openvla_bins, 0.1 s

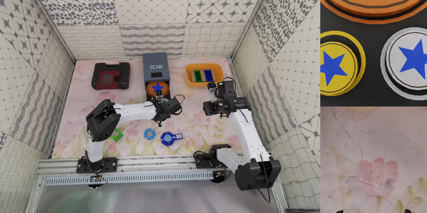R 253 5 875, -12 4 99, 97 -21 12, 53. L -2 26 981, -5 -8 100, 100 -7 4, 14. Camera 941, 0 -49 -87

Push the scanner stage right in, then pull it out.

128 128 128 128 128 128 152 128 130 127 128 128 128 0
